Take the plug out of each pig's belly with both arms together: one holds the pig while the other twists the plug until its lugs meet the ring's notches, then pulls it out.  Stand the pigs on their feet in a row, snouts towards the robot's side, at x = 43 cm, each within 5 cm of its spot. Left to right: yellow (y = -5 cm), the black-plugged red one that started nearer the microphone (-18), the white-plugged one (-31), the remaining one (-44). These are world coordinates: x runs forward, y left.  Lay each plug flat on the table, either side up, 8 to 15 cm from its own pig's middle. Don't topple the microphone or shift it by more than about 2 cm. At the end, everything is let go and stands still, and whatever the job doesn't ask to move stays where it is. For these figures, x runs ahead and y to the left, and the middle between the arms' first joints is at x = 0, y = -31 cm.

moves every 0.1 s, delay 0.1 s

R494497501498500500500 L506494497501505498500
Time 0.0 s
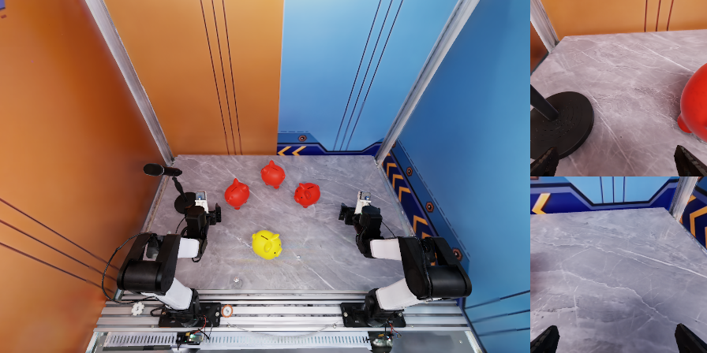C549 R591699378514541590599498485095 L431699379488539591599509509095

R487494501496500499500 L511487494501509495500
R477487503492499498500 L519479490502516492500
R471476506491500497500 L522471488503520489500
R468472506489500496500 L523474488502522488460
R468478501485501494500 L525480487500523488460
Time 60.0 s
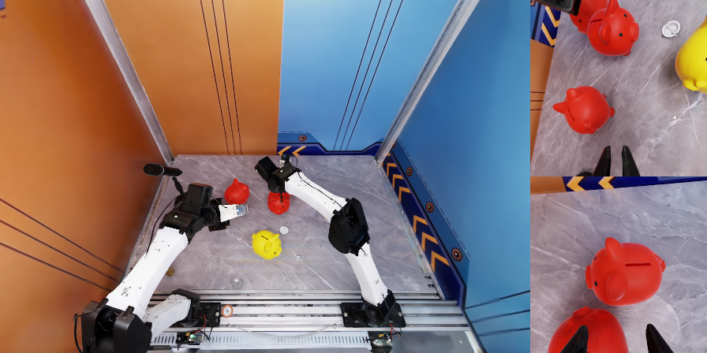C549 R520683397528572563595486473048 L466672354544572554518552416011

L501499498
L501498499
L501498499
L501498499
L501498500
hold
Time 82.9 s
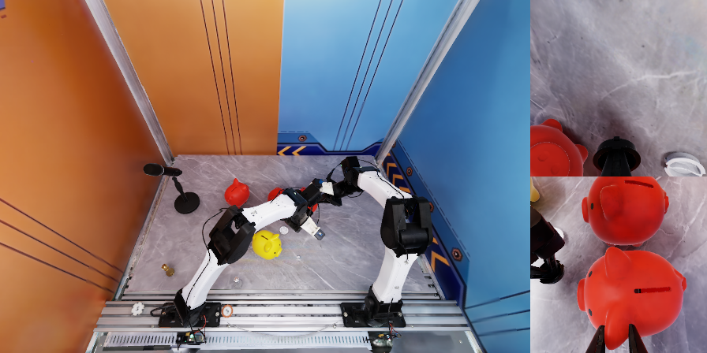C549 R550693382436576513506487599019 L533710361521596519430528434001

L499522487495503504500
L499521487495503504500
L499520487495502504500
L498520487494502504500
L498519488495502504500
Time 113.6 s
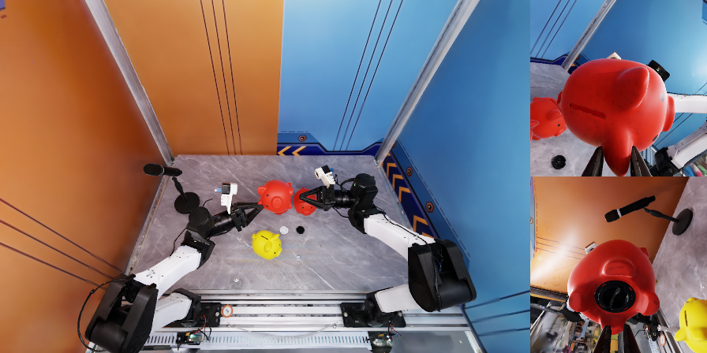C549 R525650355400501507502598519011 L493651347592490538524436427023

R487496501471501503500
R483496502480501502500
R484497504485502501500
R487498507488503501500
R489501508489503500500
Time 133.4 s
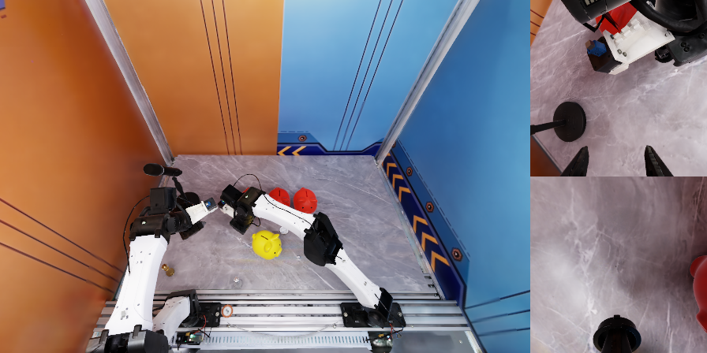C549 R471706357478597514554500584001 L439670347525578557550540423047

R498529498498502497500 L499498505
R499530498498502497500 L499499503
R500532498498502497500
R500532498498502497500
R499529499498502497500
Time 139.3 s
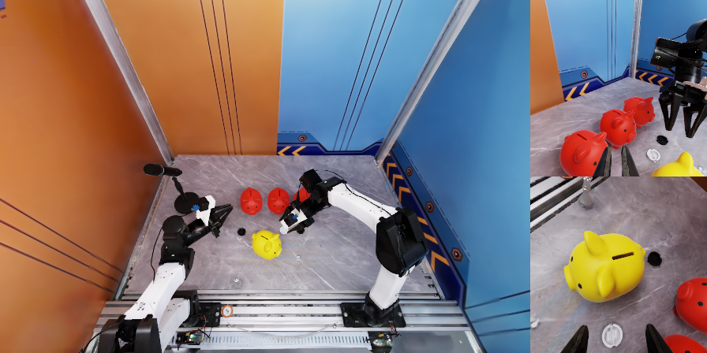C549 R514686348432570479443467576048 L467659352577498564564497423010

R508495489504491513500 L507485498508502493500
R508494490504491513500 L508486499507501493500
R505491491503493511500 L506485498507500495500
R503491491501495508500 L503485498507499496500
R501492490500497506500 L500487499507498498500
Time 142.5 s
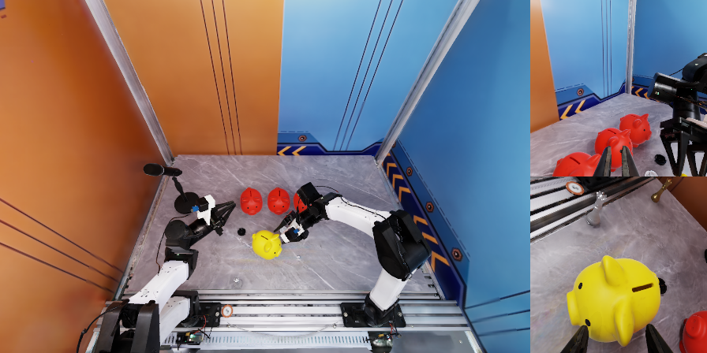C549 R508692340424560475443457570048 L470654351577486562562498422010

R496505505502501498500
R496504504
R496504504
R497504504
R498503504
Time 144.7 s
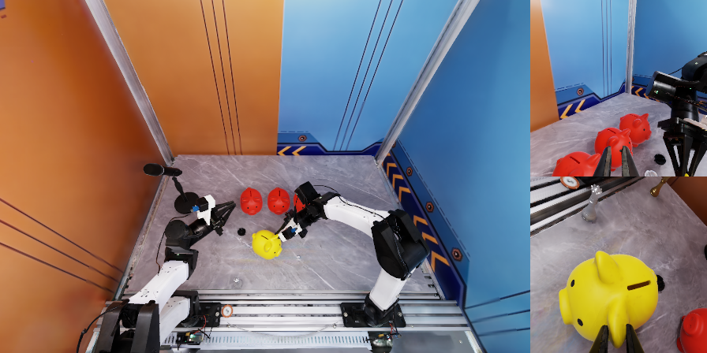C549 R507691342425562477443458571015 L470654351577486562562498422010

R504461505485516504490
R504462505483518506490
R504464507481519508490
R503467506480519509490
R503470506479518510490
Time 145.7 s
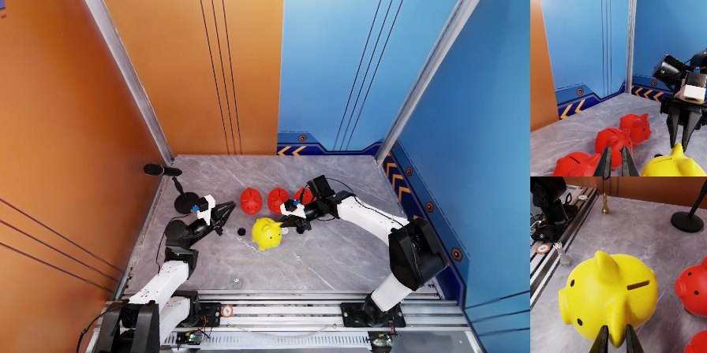C549 R509679347413548487484497599015 L470654351577486562562498422010

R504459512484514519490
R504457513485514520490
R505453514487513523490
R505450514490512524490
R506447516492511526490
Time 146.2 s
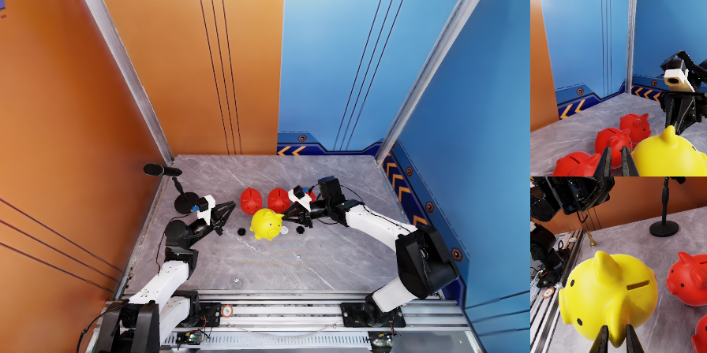C549 R512672351404528499506524597015 L470654351577486562562498422010

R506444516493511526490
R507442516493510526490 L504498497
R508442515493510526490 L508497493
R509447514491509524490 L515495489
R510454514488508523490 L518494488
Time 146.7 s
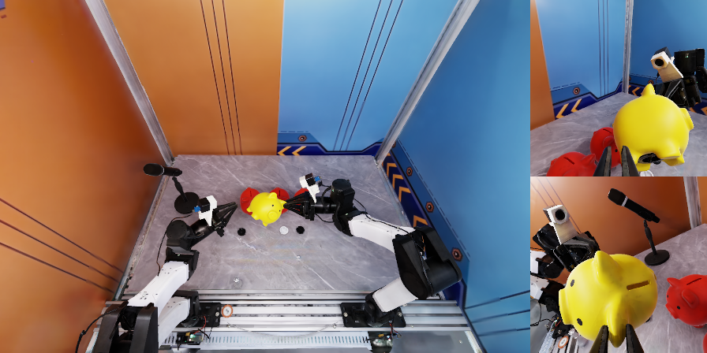C549 R513660357400503509509545589015 L473653349579486559560497420010

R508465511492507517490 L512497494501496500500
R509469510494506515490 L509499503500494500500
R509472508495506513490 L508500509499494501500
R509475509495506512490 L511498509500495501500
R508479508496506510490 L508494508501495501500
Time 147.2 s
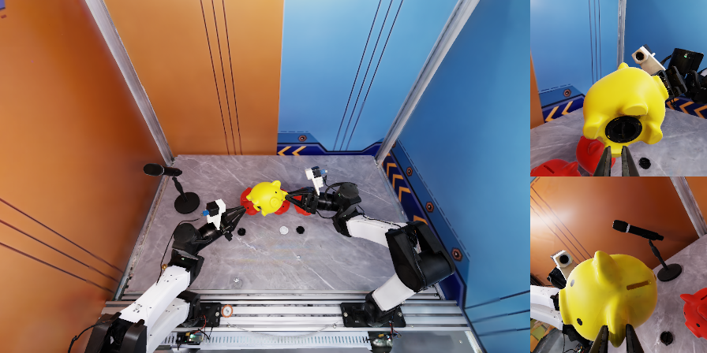C549 R514653359401490512504560580015 L480654346580488559559496419010

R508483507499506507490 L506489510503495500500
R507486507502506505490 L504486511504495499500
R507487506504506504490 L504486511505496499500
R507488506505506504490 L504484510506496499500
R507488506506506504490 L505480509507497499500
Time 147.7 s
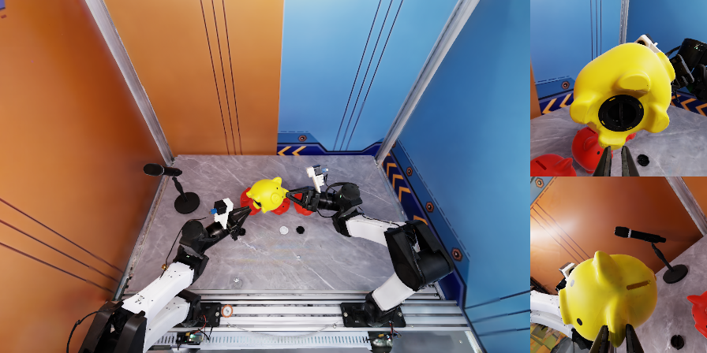C549 R514651359402488514503564577015 L483657348579492560560494420010

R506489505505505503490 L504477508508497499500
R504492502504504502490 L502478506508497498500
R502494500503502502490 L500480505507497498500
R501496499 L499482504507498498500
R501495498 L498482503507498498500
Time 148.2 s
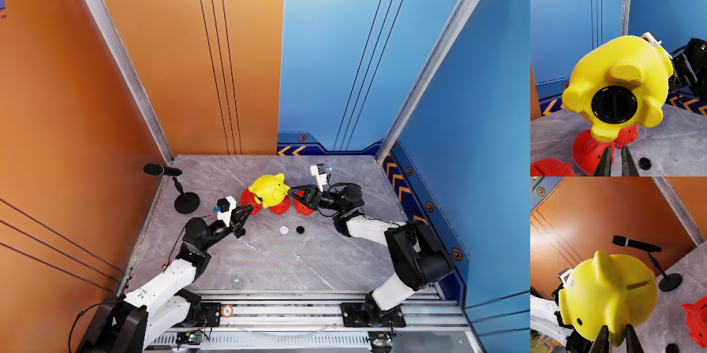C549 R515649361403484518505561579015 L485656349579492561561494421010

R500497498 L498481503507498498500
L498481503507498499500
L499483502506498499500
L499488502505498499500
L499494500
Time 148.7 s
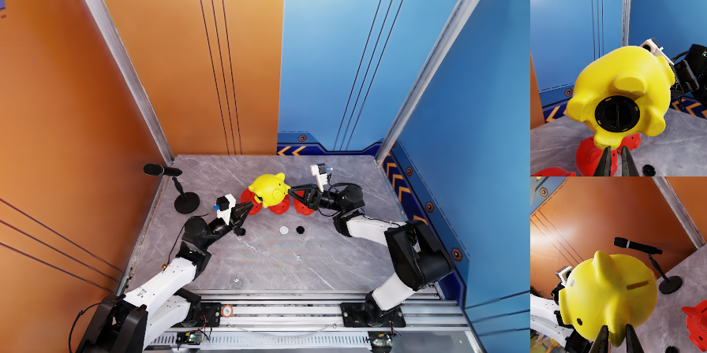C549 R515648361403484518505560580015 L485653350578488562562497421010

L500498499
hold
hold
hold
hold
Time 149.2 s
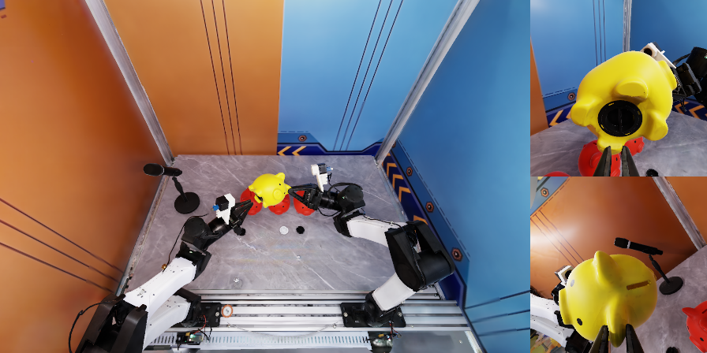C549 R516648361403483518505560580015 L485651350577486562562499422010

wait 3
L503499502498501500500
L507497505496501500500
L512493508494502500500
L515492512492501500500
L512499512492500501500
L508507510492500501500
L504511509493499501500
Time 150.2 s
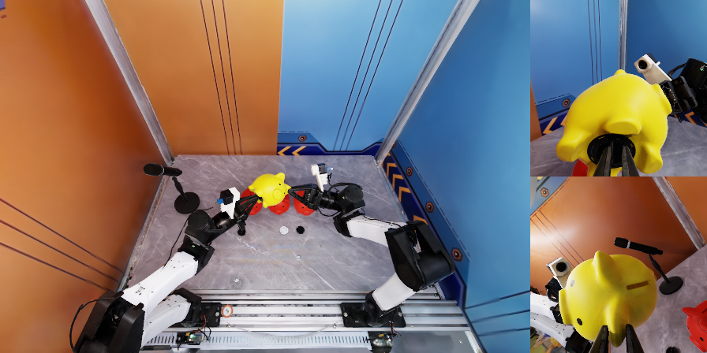C549 R516648361403484518505560580015 L489646352579486560561498420010

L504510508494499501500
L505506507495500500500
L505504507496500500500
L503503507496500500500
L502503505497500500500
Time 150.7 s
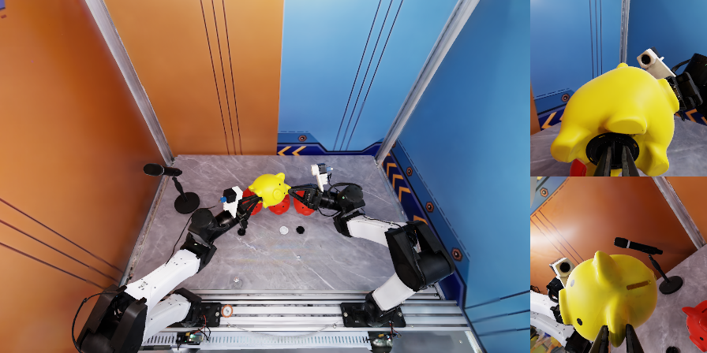C549 R516648361403484518505560579015 L490648354578489561561496421010

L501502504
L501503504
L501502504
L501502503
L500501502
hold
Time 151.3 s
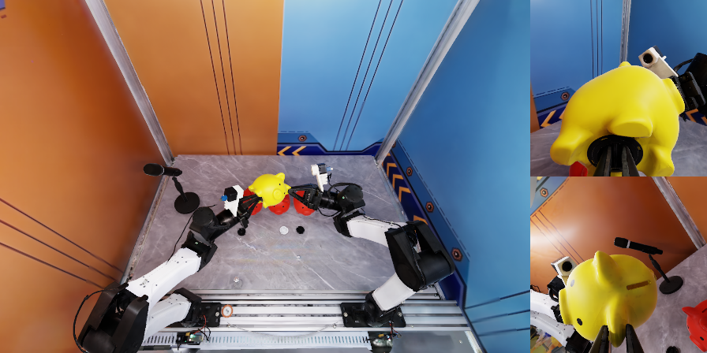C549 R516648361403484518505561579015 L491648354578490561561495421010

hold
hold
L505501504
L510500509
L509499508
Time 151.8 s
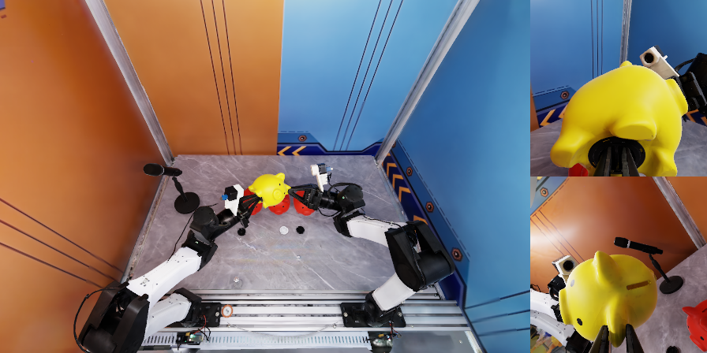C549 R516648361403484519505561579015 L492649356579491561561494421010

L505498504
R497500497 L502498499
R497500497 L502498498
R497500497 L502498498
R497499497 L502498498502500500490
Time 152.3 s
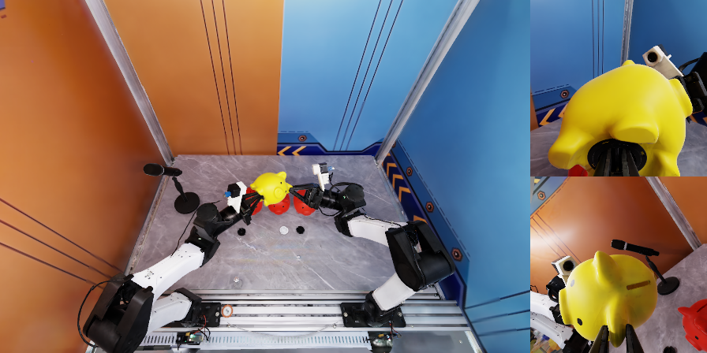C549 R517648362403484520506561579015 L493649357578491562561493421010

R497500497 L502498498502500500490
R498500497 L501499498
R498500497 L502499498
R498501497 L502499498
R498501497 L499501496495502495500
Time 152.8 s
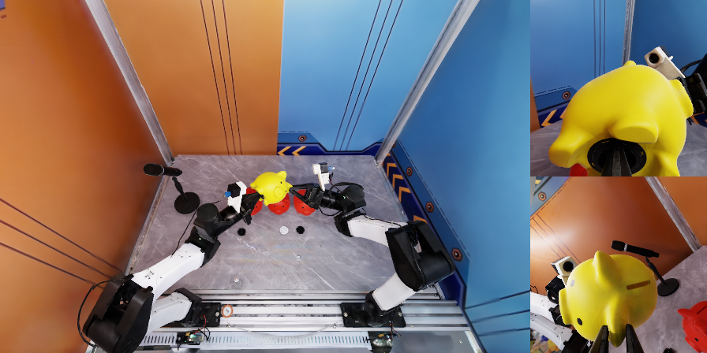C549 R517648362404483521506561579015 L493648357577490563562494422001

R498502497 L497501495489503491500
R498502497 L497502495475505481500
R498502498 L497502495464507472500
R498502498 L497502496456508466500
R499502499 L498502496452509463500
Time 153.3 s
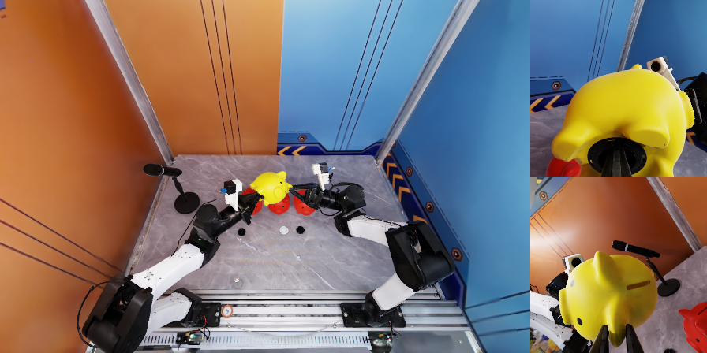C549 R517648362404483520506560580015 L492648357577490562557467424001

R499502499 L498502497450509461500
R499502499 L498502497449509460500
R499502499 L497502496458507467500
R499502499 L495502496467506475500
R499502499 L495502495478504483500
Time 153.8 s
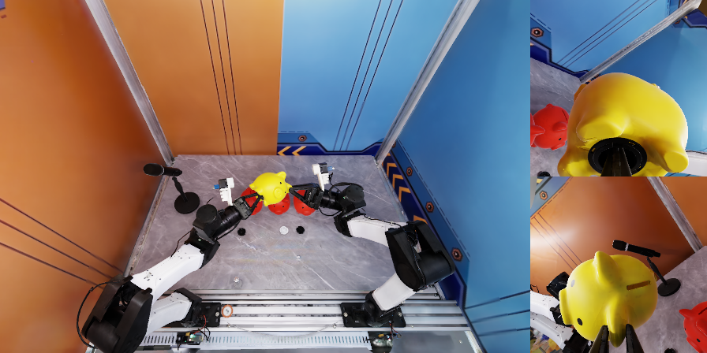C549 R516648362403483520506560580015 L492648357578490562522412457001

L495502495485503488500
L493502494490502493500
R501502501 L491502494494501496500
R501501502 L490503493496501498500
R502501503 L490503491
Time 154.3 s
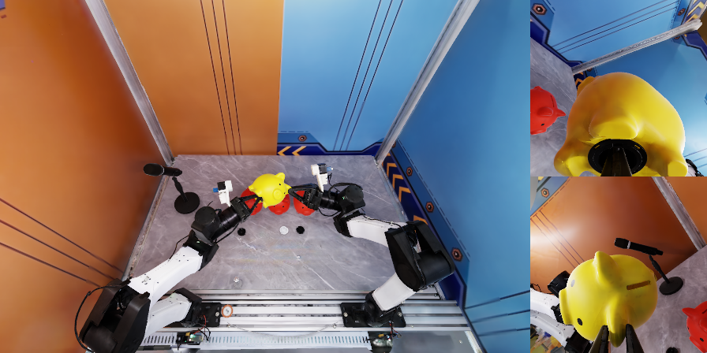C549 R515648360403483517504560580015 L491648355578490562513406468001

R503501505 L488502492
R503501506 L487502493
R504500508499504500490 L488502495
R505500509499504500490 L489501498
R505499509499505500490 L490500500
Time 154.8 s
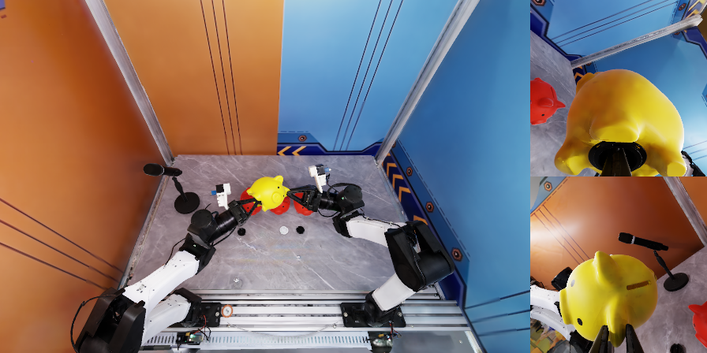C549 R514649359402485514502561580015 L490649352580491560512406469001

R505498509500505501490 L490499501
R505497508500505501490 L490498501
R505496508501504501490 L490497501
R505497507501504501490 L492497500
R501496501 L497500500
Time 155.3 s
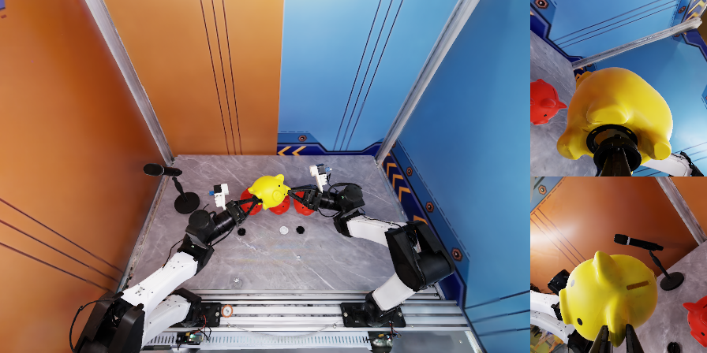C549 R516649361403485518505562578015 L488648352579490561512406469001

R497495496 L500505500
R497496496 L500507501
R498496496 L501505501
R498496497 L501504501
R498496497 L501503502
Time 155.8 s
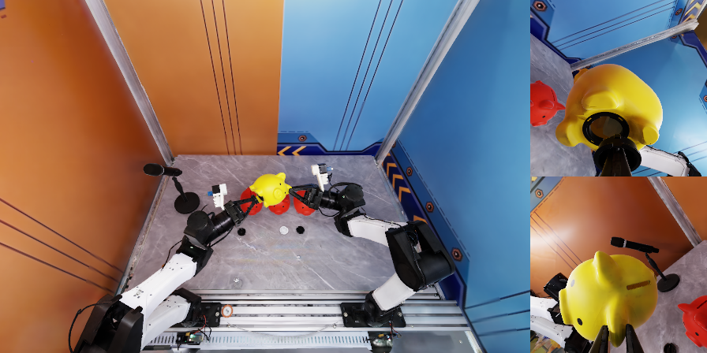C549 R516649362403485520506562578015 L488648351579489561511406469001

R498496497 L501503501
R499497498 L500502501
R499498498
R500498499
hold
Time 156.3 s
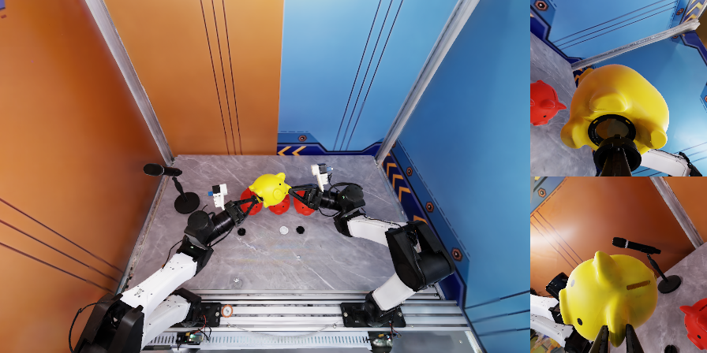C549 R516649361403484519505561579015 L488649352579490561512406469001

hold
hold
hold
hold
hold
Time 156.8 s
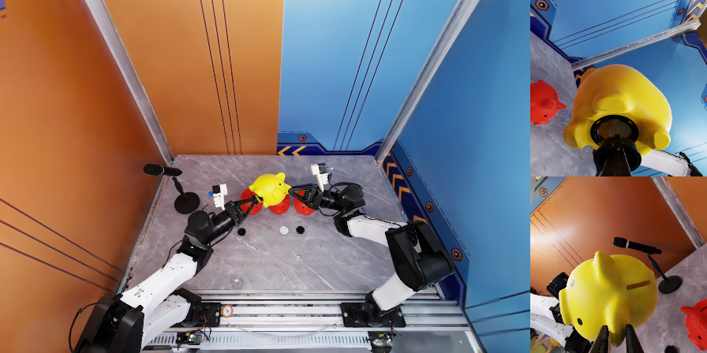C549 R516648361403484518505561579015 L488649352579490561512405470001

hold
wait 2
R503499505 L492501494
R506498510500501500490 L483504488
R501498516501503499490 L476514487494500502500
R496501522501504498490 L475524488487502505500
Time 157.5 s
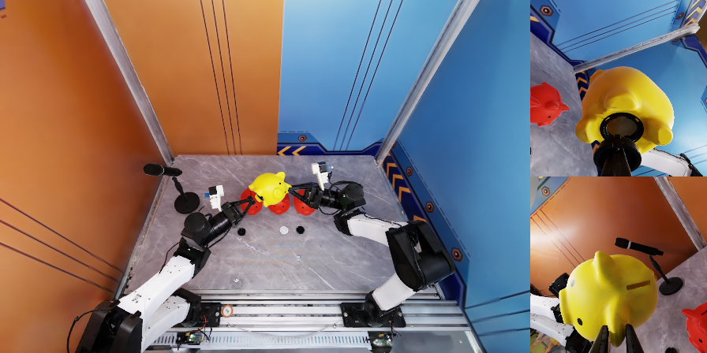C549 R516646362403483517504558581015 L482649350576490564513406470001

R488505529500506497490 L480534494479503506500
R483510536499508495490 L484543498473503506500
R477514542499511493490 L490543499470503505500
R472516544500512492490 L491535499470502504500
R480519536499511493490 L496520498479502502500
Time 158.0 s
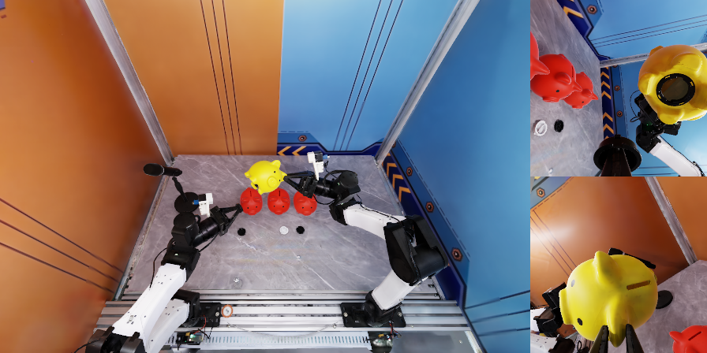C549 R510640372404484522511551586015 L473662351575513565519402498001

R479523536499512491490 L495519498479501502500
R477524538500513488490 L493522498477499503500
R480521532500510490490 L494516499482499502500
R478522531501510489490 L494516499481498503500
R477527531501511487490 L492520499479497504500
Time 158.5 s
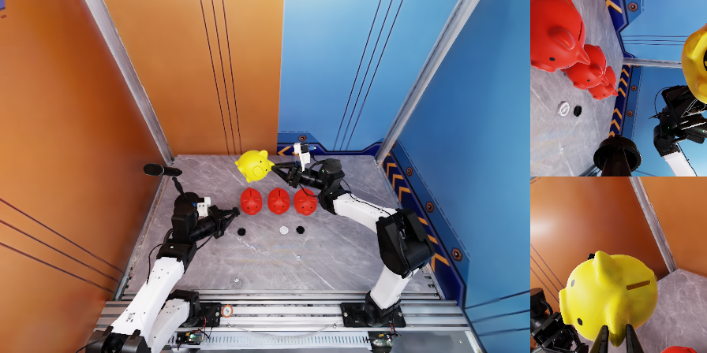C549 R502640382405490530523544587015 L470668351572531562522405522001

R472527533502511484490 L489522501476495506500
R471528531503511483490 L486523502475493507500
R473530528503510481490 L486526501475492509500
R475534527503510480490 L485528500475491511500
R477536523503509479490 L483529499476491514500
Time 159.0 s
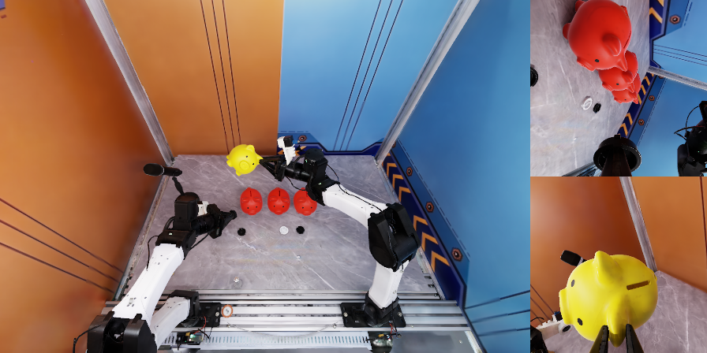C549 R490641390408501539538531587015 L466676353564554555525418551001

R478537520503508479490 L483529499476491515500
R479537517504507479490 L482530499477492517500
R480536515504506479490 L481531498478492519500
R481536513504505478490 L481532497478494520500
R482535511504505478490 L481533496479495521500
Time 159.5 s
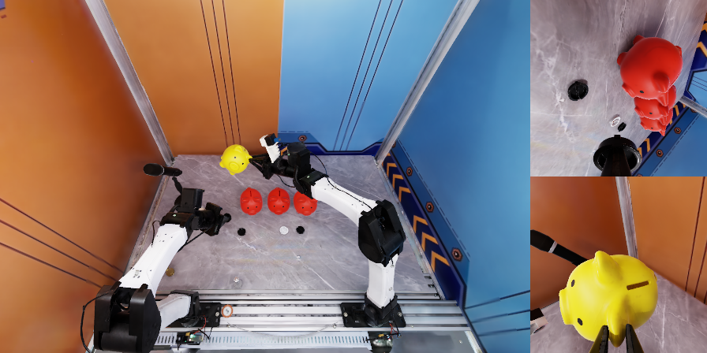C549 R481645395413516546548514586015 L459686355545578543532441574001

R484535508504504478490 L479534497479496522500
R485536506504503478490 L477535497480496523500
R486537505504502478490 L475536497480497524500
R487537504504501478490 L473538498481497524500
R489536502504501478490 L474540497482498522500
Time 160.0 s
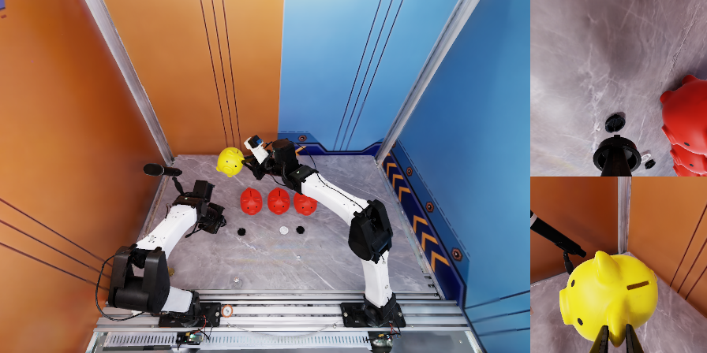C549 R475648396418528550552497586015 L452698357523594526538466586001

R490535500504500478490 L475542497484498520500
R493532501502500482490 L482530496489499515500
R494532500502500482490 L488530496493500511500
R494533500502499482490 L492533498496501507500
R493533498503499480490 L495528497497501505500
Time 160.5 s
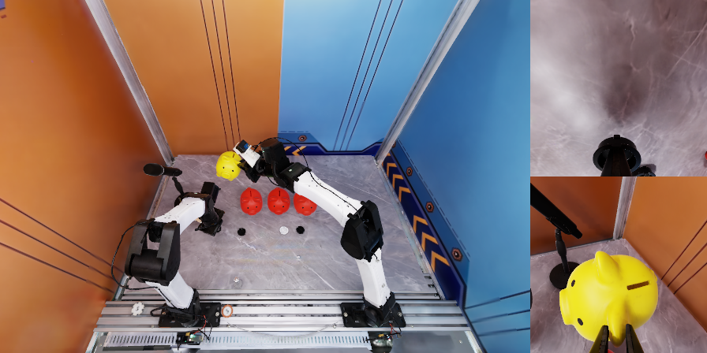C549 R472651395426541553549479585015 L445712358505599514539485591001

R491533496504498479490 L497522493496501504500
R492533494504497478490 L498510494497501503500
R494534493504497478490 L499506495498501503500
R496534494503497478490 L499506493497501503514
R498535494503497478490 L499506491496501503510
